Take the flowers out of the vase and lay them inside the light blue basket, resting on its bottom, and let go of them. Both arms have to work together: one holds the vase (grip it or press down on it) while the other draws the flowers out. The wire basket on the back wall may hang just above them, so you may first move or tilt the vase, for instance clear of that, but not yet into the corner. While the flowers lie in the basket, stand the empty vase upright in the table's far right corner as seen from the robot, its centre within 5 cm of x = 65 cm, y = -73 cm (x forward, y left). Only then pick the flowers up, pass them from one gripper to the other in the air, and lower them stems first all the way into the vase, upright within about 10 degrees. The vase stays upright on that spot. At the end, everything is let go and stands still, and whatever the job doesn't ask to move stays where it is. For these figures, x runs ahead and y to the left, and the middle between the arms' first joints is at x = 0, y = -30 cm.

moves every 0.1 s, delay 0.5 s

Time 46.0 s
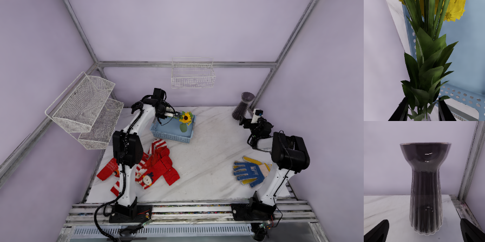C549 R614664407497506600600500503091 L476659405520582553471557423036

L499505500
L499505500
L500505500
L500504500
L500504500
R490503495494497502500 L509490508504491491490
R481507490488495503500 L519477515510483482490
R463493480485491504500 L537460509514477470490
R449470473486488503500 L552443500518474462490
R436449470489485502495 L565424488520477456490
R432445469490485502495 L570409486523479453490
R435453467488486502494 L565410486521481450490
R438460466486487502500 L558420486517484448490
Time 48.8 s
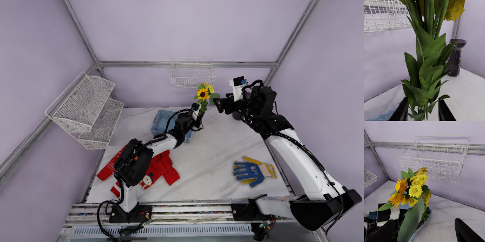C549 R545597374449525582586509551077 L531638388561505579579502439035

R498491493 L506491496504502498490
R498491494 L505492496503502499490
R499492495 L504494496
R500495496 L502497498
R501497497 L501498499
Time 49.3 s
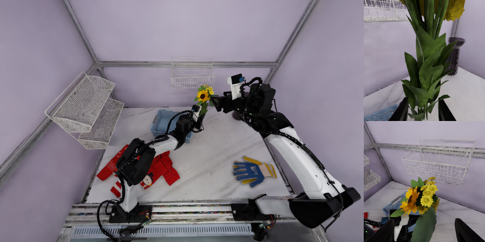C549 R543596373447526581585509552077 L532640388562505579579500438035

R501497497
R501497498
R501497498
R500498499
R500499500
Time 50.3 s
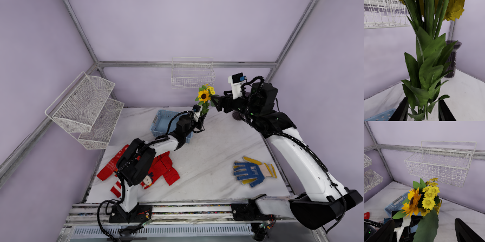C549 R542594372447525581584509553077 L534638387563503578578500437035

R490499534507505506495
R485511542504505505492
R483518544502504504494
R484518539501503504493
R486514534502502503500
R489508524502501503500
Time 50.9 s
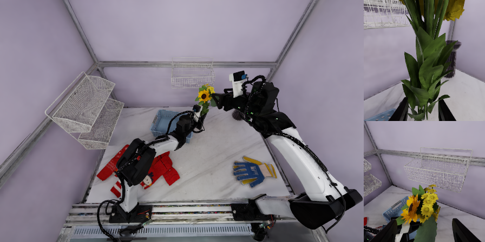C549 R542591373447520583585508552070 L534638387563503578578500437035

R491505517501500502500
R494503510
R495502507500500501500
R496503506499500501492
R496503506499500501492
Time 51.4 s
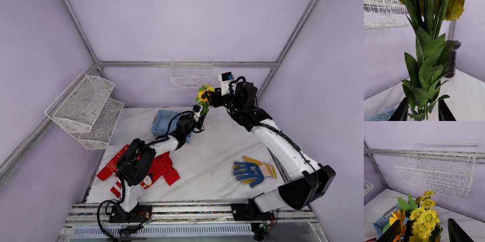C549 R536600388450520584587509549059 L534638387563503578578500437035

R497504506499500501483
R497507506499500501483
R497507506498500501483
R497507506498500501483
R497506506499500501483
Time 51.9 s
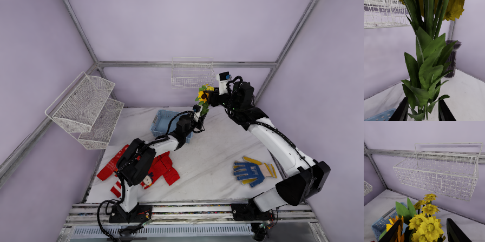C549 R534600389450519584586509550053 L534638387563503578578500437035

R498504504499500501483 L500498500
R498503503500500501492 L500497500
R498503502500500500492 L500497500
R499502502500500500492 L501496499
R499502501 L501496499
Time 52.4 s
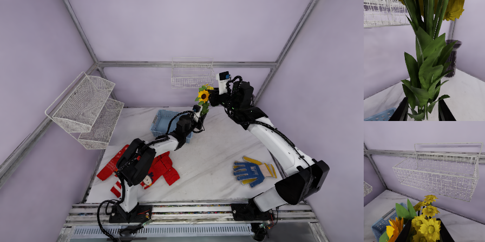C549 R534601390450519584586510549028 L534638387563503578578500437035

R499502501 L501496499
L502496499
L502496499
L502496499
L502496499
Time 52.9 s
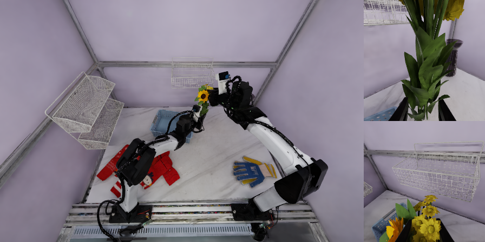C549 R534601391449519584586511549028 L533639387563504578578500437035

L502496499
L502496499
L502496499
L502496499
L502497499
L502497499
R501502500 L502497499502500499529
R501502500 L502497499502500499529
L501499500500500500519
R503495497 L494510505496498502500
R503492496 L492514506495497502500
R502493496 L493514505495498502500
R503493496 L486508495497498500505
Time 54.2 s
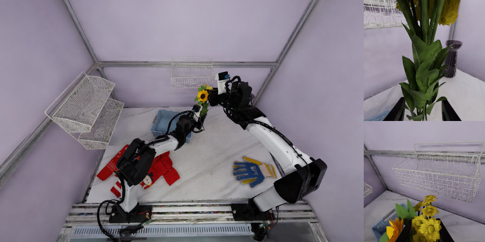C549 R533602391450519584586511549028 L534637386563501577577501437053

R502493496 L480501486500498499505
R512491498501501500490 L467501468500499499513
R520490499501503499490 L459494455501499498511
R540480505502507499490 L463493460501499498509
R557472510503511499490 L472495471500499498500
R569462514505514500490 L485501486
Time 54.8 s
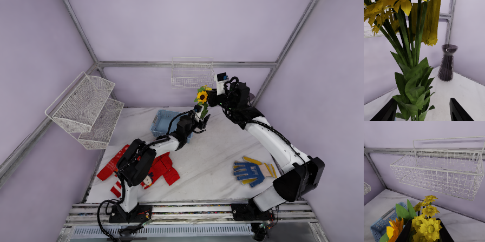C549 R533603392450520584587511549028 L535636385564500577577502436066

R571453513507514501490 L492511494497499501500
R569450512508514501490 L496512498497499501500
R568452513508514501490 L496509499
R568454516509514501490 L496509499
R570459522509515501490 L496509499
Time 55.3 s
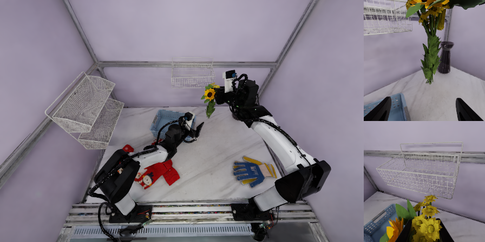C549 R546600395459520589591509540028 L523634370564500577577502436081

R573469525510516501490 L496510499
R576475526511516501490 L496508499
R573489524510515501490 L497505500
R570496522510515501490 L498501500
R550506517505510501490
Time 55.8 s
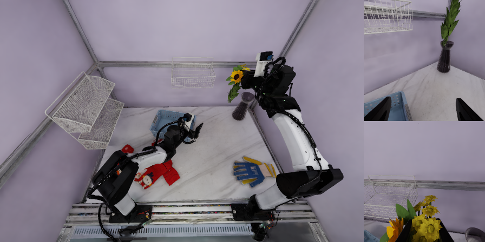C549 R577577400480504598598507519028 L522635370564500577577502436081

R534514515501507502490
R517514512499503502490
R509512510
R507510509
R506509509
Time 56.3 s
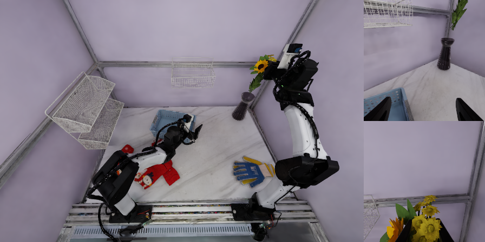C549 R607571409502494600600505498028 L521638369564502577577501436081

R506509509
R506509509
R506509508
R504504504
hold
R500496499
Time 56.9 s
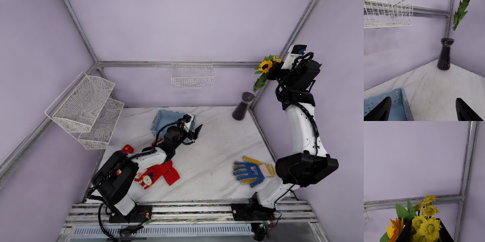C549 R611572410505494600600505495028 L521637369564502577577501436081

R499497499
R500498499
R500498499
hold
hold
